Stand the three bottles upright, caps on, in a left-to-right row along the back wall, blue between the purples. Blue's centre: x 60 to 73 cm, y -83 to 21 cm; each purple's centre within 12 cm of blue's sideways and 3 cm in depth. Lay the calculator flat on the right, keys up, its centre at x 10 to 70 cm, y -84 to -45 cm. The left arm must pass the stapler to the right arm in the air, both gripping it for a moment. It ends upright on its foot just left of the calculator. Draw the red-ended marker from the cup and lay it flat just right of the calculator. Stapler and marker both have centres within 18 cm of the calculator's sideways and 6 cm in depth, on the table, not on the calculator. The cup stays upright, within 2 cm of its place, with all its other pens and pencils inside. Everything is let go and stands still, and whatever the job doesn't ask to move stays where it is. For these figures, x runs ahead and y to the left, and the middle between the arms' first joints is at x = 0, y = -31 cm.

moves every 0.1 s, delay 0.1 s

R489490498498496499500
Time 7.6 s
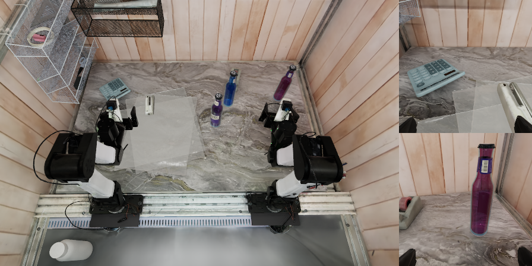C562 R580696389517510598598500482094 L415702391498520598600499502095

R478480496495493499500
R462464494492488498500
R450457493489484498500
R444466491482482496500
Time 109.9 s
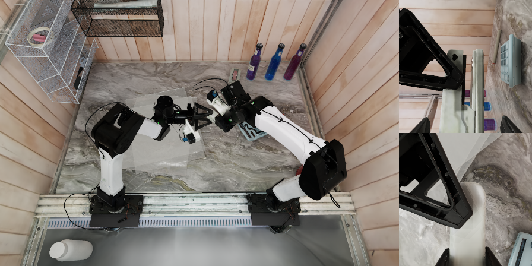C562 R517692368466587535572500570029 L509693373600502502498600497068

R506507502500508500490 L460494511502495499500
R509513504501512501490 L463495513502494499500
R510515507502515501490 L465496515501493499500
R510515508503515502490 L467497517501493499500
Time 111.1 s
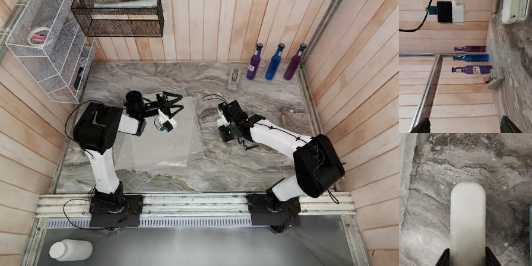C562 R526715367482589541592500540029 L480692391596501528499600499068

R502515511505506502490 L496500502
R502510510504504501490 L496500502
R501508510504503501490 L496499502
R501506509504503501490 L496500502
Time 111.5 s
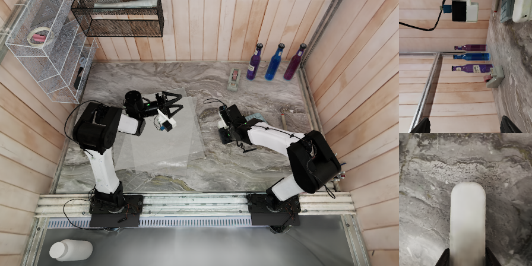C562 R526720368483589543593500536029 L479692391596501529499600499068

R502508507503503501490 L497499501
R503510506502502500490 L498499501
R503510506502502500490
R502509506
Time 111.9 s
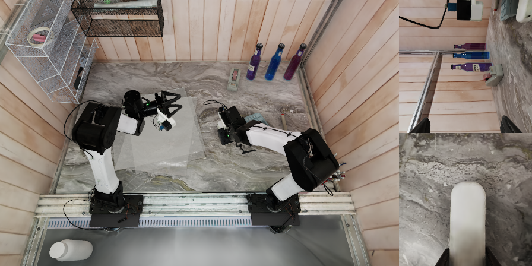C562 R526722369483588544594501535029 L478692392596501529499600499068

R503508504
R504509502
R505509500
R505508500
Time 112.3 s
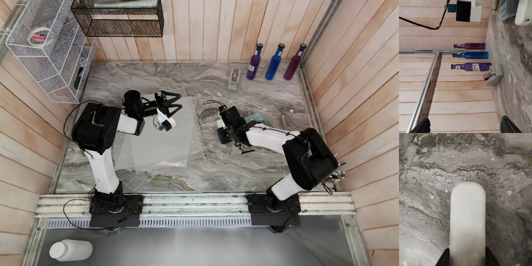C562 R525722370482587546594501535029 L478692392596501530499600498068

R506509499
R506509499
R506508499
R505506498
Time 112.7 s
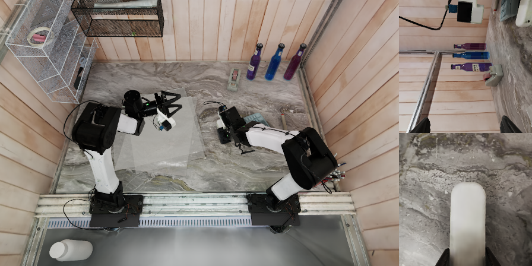C562 R525723371481586547594501535029 L478692392596501529499600498068

R505505497
R505504497
R505504497
R505503497
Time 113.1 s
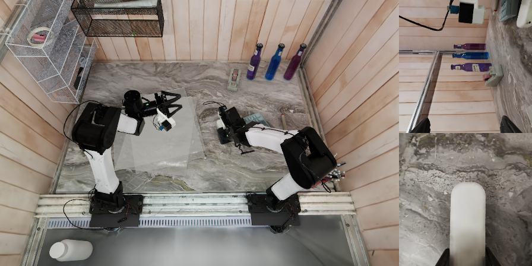C562 R525723371482586547594501535029 L478692392596501529499600498068

R505503497
R504503497
R503503497
R503503497
R502503496
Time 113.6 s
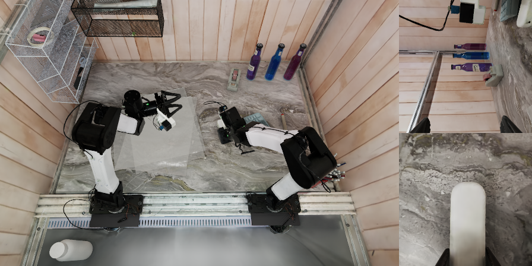C562 R526723371482586547594501534029 L478692392596501529499600498068

R502503496
R502502497499500499522
R501502498499500499522
R501502498499500499520
R494493505503499502500
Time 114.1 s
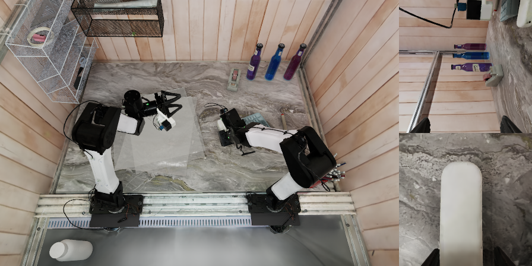C562 R528727368487589543594498533049 L478692392596501529499600498068

R490487511506499505500
R490486511506499505500
R491472509505499505500
R493459505505499504500
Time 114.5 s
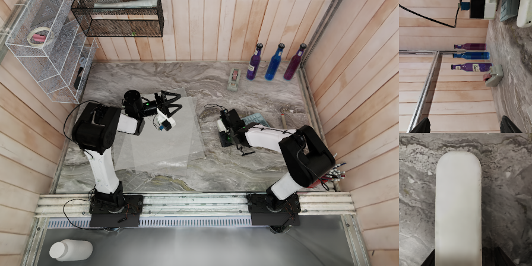C562 R528727368487589543594498533050 L478692392596501529499600498068

R498443500506499504500
R505436493506499504500
R518438482508499503500
R527441476510499503500
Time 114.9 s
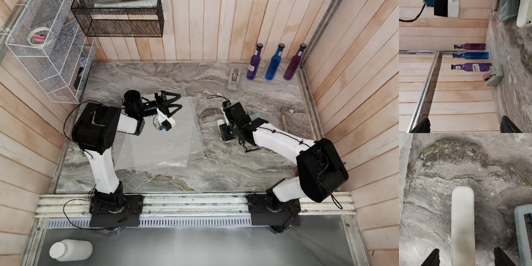C562 R528709369481584551594501533050 L478692392596501529499600498068

R529452475510499502500
R528466477508499501500
R518489483502499498500
R510504489498498496500
